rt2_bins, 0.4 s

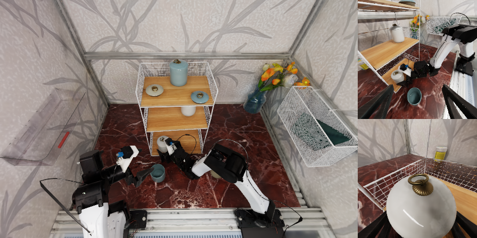R 363 136 42, 76 60 -25, 62 -78 0, 94. L 163 195 284, 56 -78 -28, -82 -58 -1, 94. Camera -118 66 880, 63 -1 -77, -1 -100 1

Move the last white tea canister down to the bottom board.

0 97 98 144 127 129 126 0 128 128 128 128 128 128 0
